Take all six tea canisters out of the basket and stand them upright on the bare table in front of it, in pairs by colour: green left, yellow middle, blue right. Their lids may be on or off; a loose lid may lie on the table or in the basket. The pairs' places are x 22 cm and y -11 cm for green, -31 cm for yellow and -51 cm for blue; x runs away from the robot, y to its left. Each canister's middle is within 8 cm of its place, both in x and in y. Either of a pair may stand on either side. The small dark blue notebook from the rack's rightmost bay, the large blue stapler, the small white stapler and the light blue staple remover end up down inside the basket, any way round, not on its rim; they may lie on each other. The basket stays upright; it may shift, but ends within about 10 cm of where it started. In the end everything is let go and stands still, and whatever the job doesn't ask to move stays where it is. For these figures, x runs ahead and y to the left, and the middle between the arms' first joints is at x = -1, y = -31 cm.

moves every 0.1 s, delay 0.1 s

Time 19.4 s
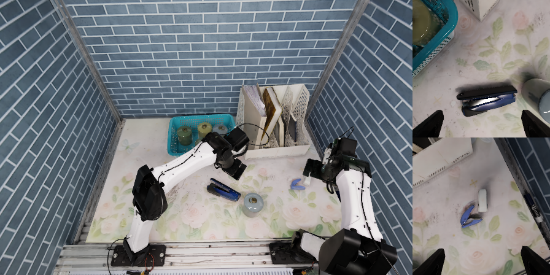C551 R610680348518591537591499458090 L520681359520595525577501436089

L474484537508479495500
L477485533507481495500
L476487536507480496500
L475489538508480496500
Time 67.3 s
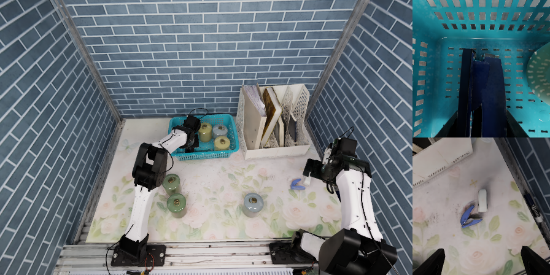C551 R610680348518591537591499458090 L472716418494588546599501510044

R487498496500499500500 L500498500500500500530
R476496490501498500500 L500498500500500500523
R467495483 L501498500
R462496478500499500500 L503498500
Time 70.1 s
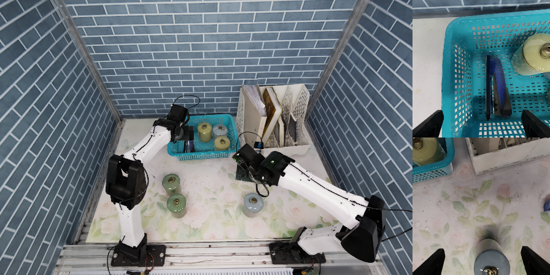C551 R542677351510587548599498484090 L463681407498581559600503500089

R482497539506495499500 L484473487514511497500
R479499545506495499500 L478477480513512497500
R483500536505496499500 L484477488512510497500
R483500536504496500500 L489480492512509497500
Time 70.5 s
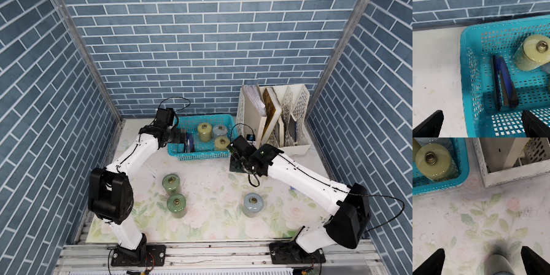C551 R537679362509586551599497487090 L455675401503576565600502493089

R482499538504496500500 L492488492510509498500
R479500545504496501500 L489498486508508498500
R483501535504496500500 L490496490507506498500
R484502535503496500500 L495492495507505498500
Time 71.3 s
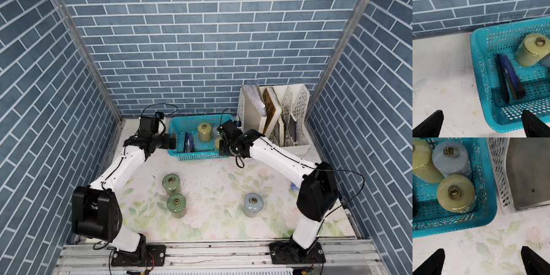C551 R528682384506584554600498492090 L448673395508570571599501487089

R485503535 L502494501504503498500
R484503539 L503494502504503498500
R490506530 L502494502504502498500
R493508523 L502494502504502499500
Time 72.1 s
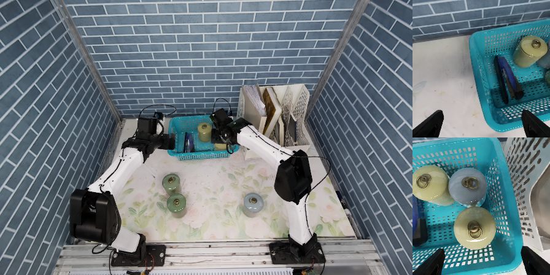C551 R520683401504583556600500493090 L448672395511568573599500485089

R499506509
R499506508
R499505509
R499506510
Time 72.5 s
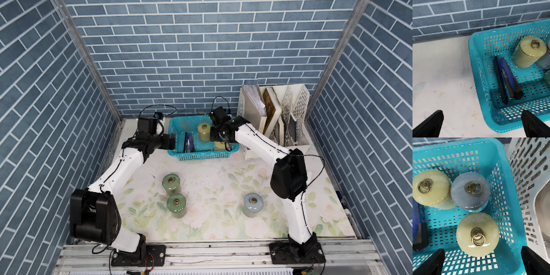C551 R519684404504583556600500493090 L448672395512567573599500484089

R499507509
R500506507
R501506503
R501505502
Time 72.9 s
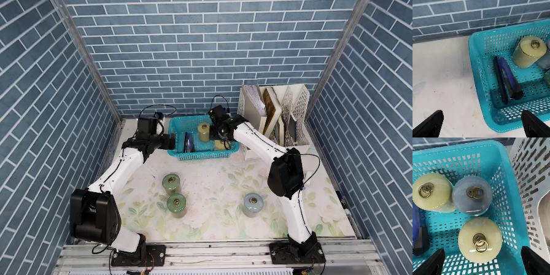C551 R518685406504583556600500493090 L448672395512567573599500484089

R501504502
R501504502
R501504502
R501504502
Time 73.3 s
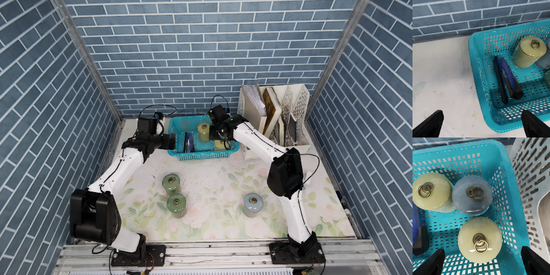C551 R518685407505583556600499493090 L448672395512567573599500484089

R501503501
hold
hold
hold
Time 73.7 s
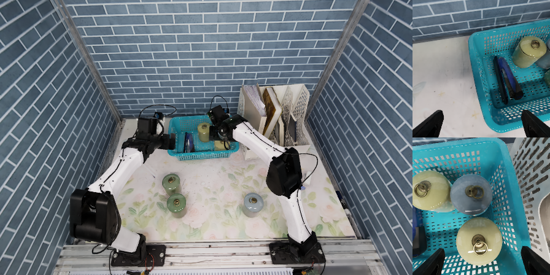C551 R518686407505583555600498493090 L448672395512567573599500484089

hold
R499501501499500500500
R498503502498500500500
R497509503494500500500
R497515501491500500500
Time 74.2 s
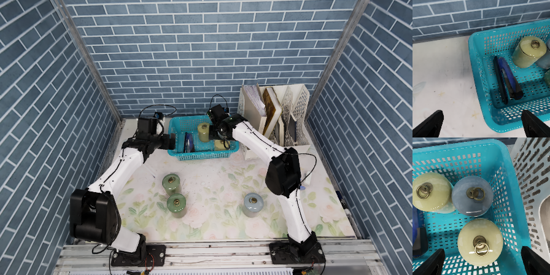C551 R517685408505584555600498493090 L448672395512567573599500484089

R498523499487500500500
R499528495485499500500
R500530492487499501500
R501530490489500501500
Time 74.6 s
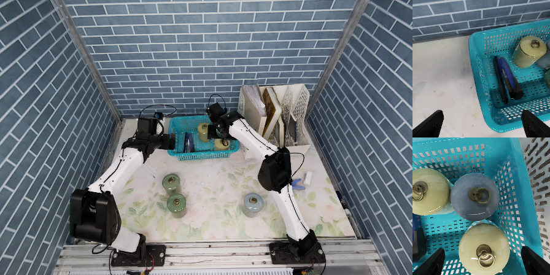C551 R516691410505588547600498494090 L448672395512567573599500484089

R501523491492500501500
R499521493495500501500
R500522494496500500500
R500522495496500500500
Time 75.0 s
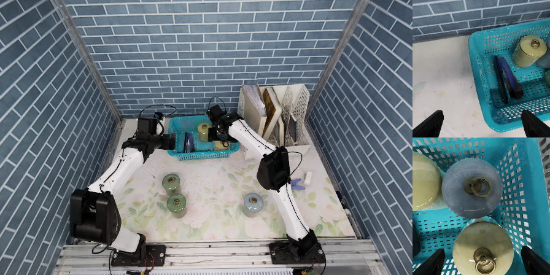C551 R517696408505591542600497495090 L448672395512568573599500484089

R498515498
R497512500
R498515499
R499515499
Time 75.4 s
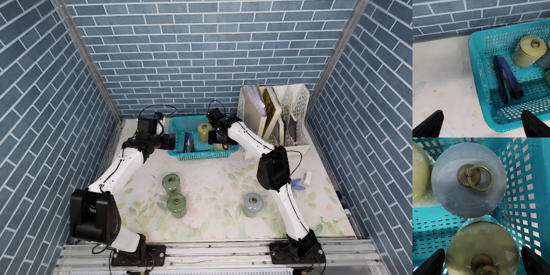C551 R517700408505591540600497495090 L448672395512568573599500484089

R499512499
R499508499
R499506499
R499503499
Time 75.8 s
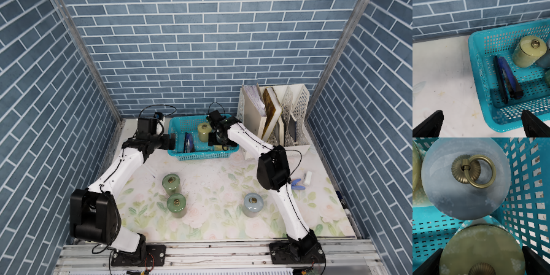C551 R517703408505592540600497495090 L448672395512568573599500484089

R499503499
R499504498
R499504498
R500503498
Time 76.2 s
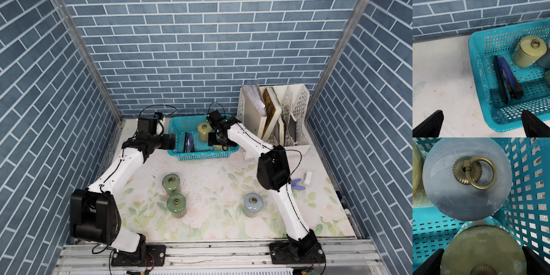C551 R517703408505592540600497495090 L448672395512568573599500484089

hold
R499498500
R500496500
R500496500
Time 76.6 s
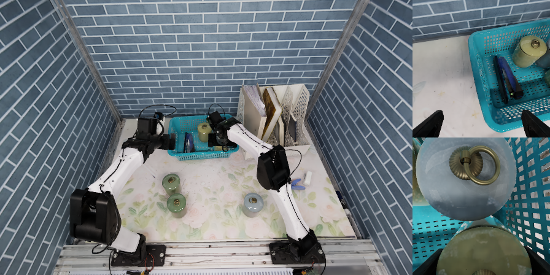C551 R517705408504592539600497495090 L448672395512568573599500484089

R500496500
R500496500
R500497500
R500497500
R500497500
R500497500
R500497500
R500497500
R500497500
R500497500
R500497500
R500497500
R500497500
R500497500
R500497500501500500476 L505501503501502500500
R500497500501500500476 L510502505501503500500
R500498500501500500485 L520505514502508500500
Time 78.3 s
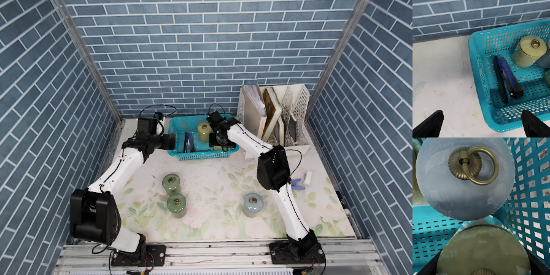C551 R517704407504592539600498494082 L448672395512568573599500484089

R500498501501500500485 L528508522503511499500
R500494501501500500485 L537508530505517499500
R500490501 L542502534508521498500
R501489501 L535493530509518498500
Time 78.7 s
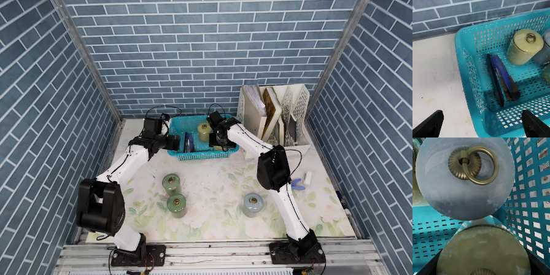C551 R517704407505592539600498494082 L455679399518570569597500475089

R499478500 L537491530510520497500
R496468501504499501490 L539492530510523497500
R496470501504499501490 L534493525509520497500
R499465501506500500490 L535496524508521497500
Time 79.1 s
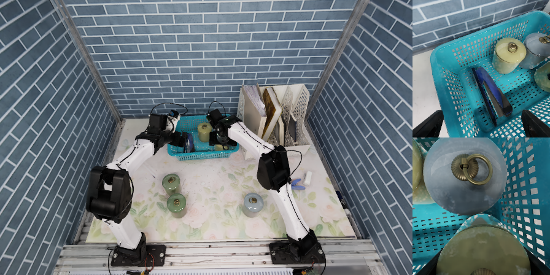C551 R517700407505592538600497494082 L463680407532566568591499459089

R500456499507500500490 L536497523508522496500
R499454500509500500490 L534494523508520496500
R500445498511500501490 L536497523508521496500
R501442496512500501490 L538499522507522496500
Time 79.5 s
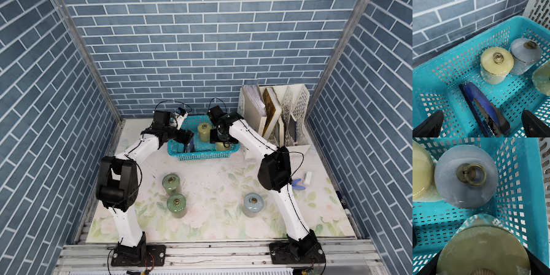C551 R518693405505592539600497494082 L471682414545563564583498444089

R502449496511500500490 L535497521507520496500
R503449495511500500490 L537500521506521496500
R505449493511500499490 L539502521506523496500
R504456494510500499490 L536501518505520496500
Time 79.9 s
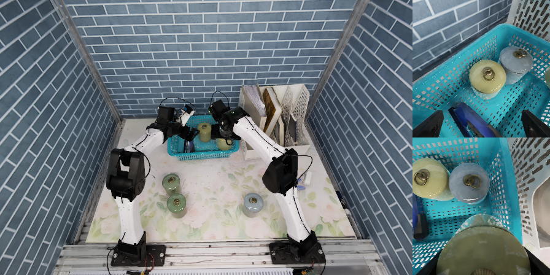C551 R519681402505589545600498495082 L479683421558558558572498430089

R503455487509498500490 L535506514503519497500
R501455481508496500490 L534509511501518497500
R500464482507496500490 L529506510501515497500
R496477474505492499490 L523507504500512498500
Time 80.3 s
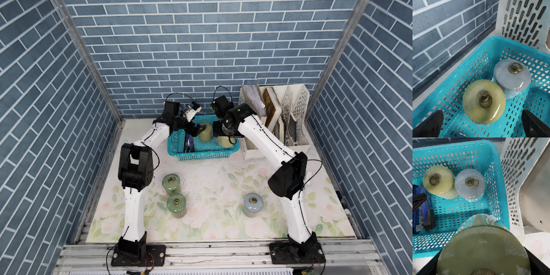C551 R521669397503587549600499496082 L488684429568554551560500420089

R493490469502489498490 L517507499499509499500
R490497468501486498490 L515504500500507499500
R483500470502483500490 L513503500500506499500
R479503470503480502490 L511504498499505499500
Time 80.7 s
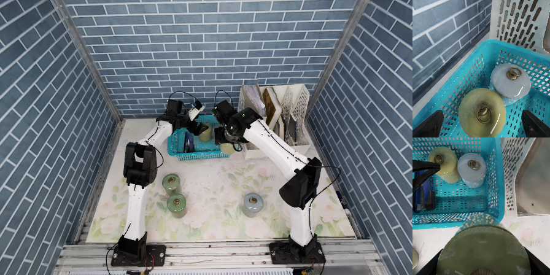C551 R522667384501588547600496505082 L492685431571553547555499417089

R479503476503481503490 L509504497499504499500
R476509478503480504490 L508504497499504499500
R474513480503478504490 L507503498500504499500
R476513485503481504490 L508503498500504499500
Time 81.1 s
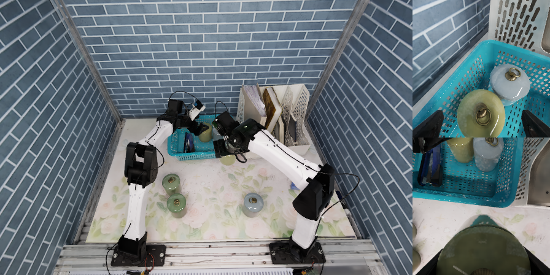C551 R519670372494590543597495523082 L492685430572553546554499416089

R474516485503479504490 L507503498500503499500
R473519486503478505490 L505502498
R475516489503481504490 L502500499
R474519488502479504490
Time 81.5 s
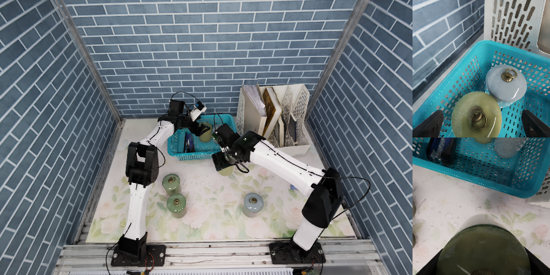C551 R517679364487592538592496540082 L494686430573553543552498414089

R472522489503478505490
R475521490503480505490 L498500501
R475525489502479504490 L498500501
R473525492503479505490
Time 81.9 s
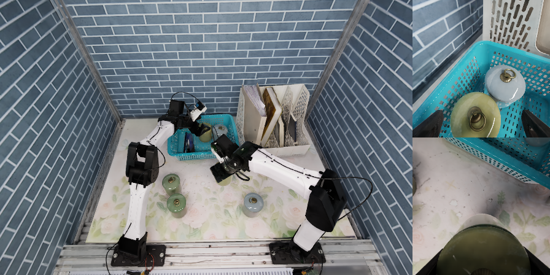C551 R514688358482593532583497555082 L495686430574552543551498414089

R474524493503480505490
R476523495503483505490
R477519499503485505490
R478517502503487505490
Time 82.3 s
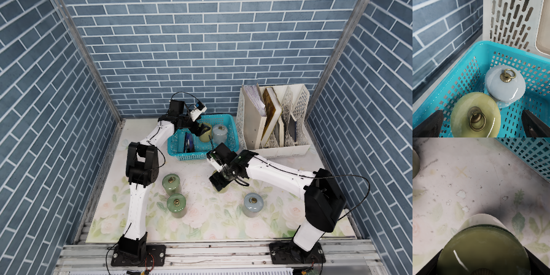C551 R512697354478594527574498567082 L495686430574552543551498414089

R480515503503489504490
R483516503503492503490
R485518503502494503490
R486519502501495502490
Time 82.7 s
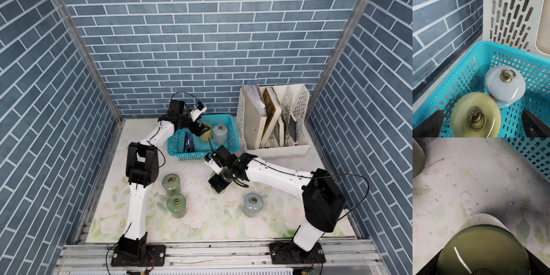C551 R510699354474592528570498572082 L495686430574552543551498414089

R486518503501496502490
R486517503501496502490
R487517503501496502490
R487517503500496502490
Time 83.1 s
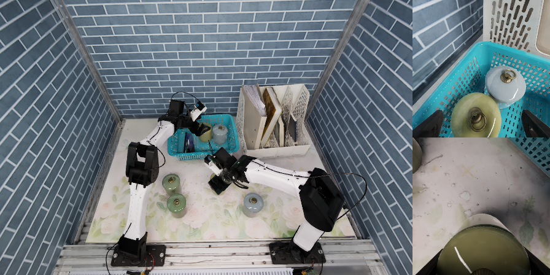C551 R510702354474592528569498572082 L495686430574552543551499414089

R487515503500496502490
R487512503500497502490
R488510502501497502490
R489510502501497502490
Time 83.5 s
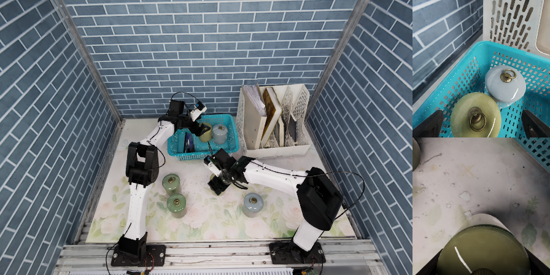C551 R510704354474592528569498572082 L495686430574552543551498414089

R489510502500497502490
R489509502500497502490
R490507502500497501490
R492504501
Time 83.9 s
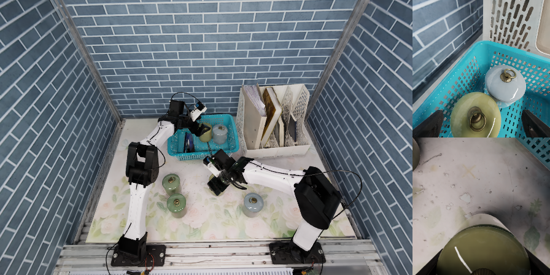C551 R508705354473592528568498573082 L495686430574552543551498414089

R496503500
R498503499
R499503499
R500503498
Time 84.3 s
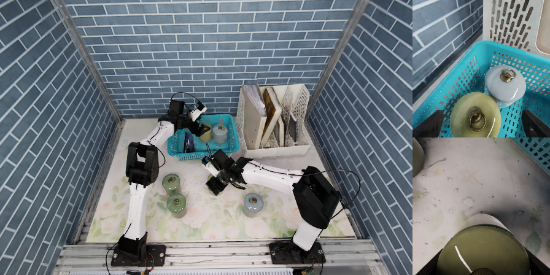C551 R507705355471591529567498574082 L495686430574552543551498414089

R501503498
R502503498
R501503498
R501503498
R502503498
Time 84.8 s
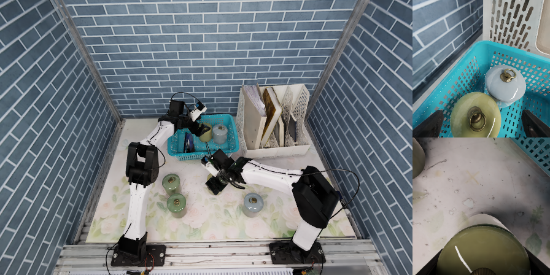C551 R506705355471591529567498574082 L495686430574552543551498414089

R502503497
R502503497
R502503497499500499514 L501501503
R502503497499500499509 L501502505
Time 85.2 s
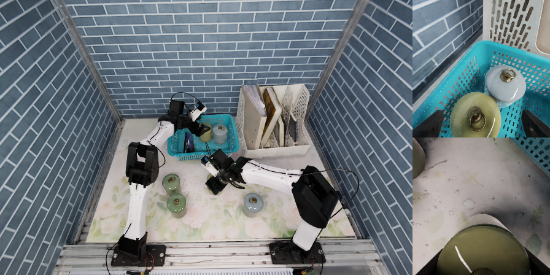C551 R506705355471591529567498574082 L495686430574552543551498414089

R502503497499500499508 L502509509
R504499499 L503515514
R505493500 L503524513
R505489499 L502528509
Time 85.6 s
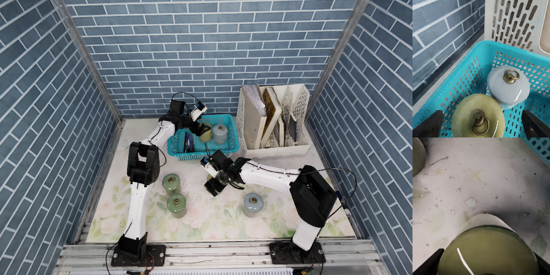C551 R506707354471592527566499575089 L495689432574552543551498414089

R507477498 L502527506
R507464497 L501526505
R507449498503501502500 L501527504
R506438499504501503500 L500528503
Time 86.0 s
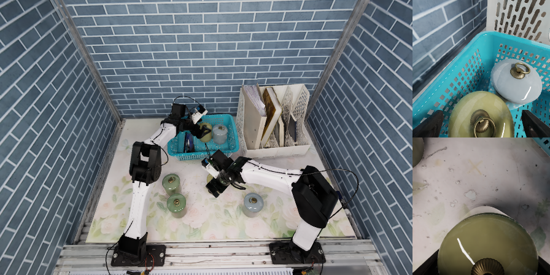C551 R508706353474593524566499575089 L495694433574552543551498414089

R507443498503501502500 L500525503
R519452499503504502500 L500520503
R531460500503508502500 L501516503
R535466502503510502500 L501514503
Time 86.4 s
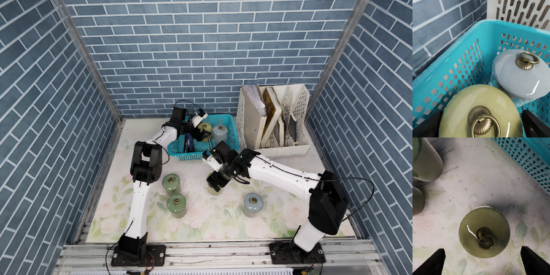C551 R509690352470592527566499575089 L495700433574552543551498414089

R541476507505513504500 L500513502
R546489509506515504500 L500512502
R547498510506516504500 L500512501
R544496515509517505500 L500511501
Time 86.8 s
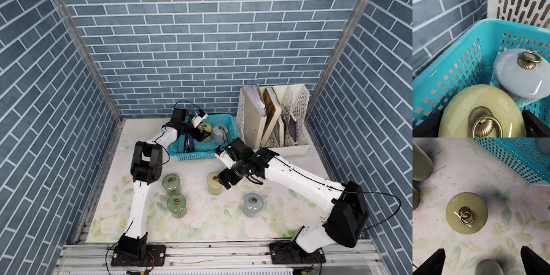C551 R521685352471590532574500567089 L495701433574552544551499414089

R541493520512517507500 L500511501
R537492520512516507500 L500510501
R539491521513516506500 L500506500
R536491521513515505500
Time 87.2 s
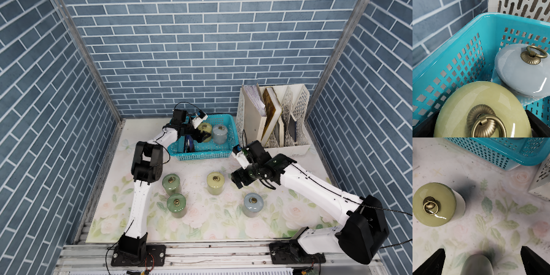C551 R535687355474588540584500554089 L495704433574552543551498414089

R535491519512514505500 L500498501
R526490517511511504500 L500498501
R522490515510509503500 L500498500
R518490513509507503500 L500498500
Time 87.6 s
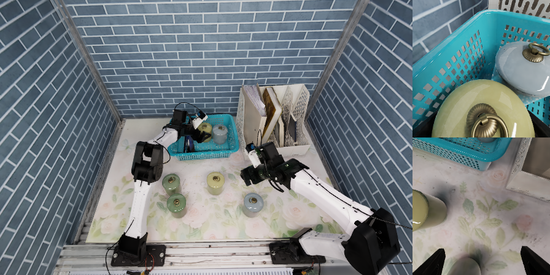C551 R545687358476584549590500544089 L495704433573553543551498414089

R519491512508506502500 L500498500
R517490511508506502500 L500498500
R513490510508504502500
R511490509507503501500
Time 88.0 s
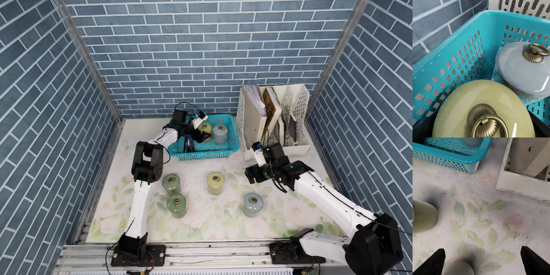C551 R550688360479582553593500538089 L495704433573552543551498414089

R511490509507503501500
R511490508507502501500
R511491508507502501500
R508491507506501501500
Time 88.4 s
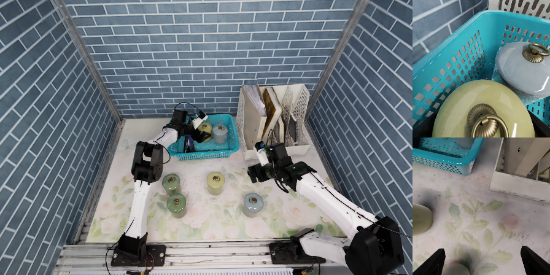C551 R552688361480581554594500535089 L495704433573552543551498414089

R505490506506501501500
R503490505506500501500
R503491505506500500500
R503491505505500500500
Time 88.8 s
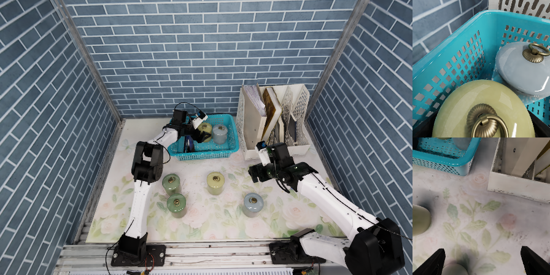C551 R553688361480581555594500535089 L495704433573552543551498414089

R503491506505501500500
R503492505505501500500
R502494504504501500500
R502497502
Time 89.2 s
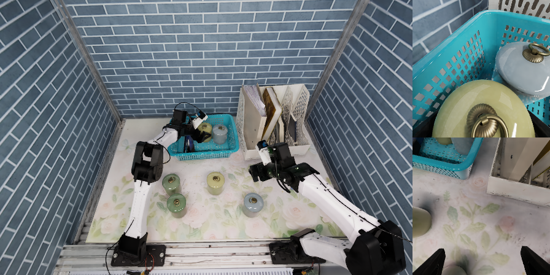C551 R554686362479579558594499535089 L495704433573552543551498414089

hold
hold
hold
hold
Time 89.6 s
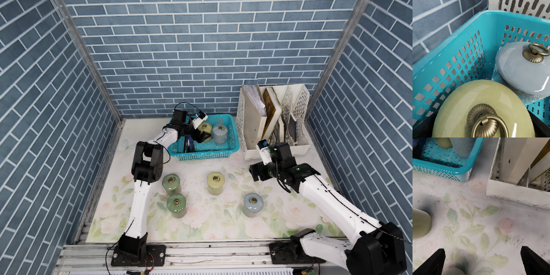C551 R554685363479578559594499535089 L495704433573552543551498414089

hold
hold
hold
L500499500500500500477
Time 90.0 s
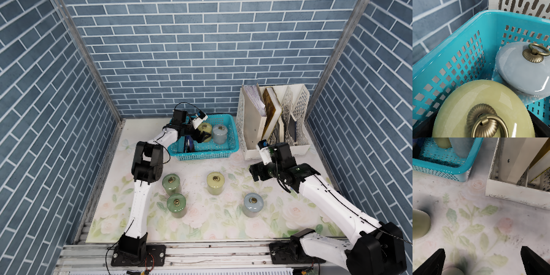C551 R554685363480578559594499534089 L495704433573552543551498414089

L500499500500500500477
L500499500500499500486
L500499500500499500486
L500499500500499500486
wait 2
L499494500
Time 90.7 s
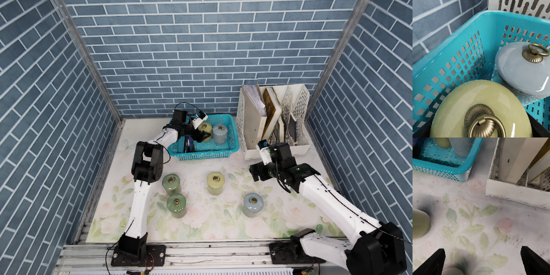C551 R554685363480578559594499534089 L495704433574552543551498414081

L499489501
L499479500
L499468499
L496454496
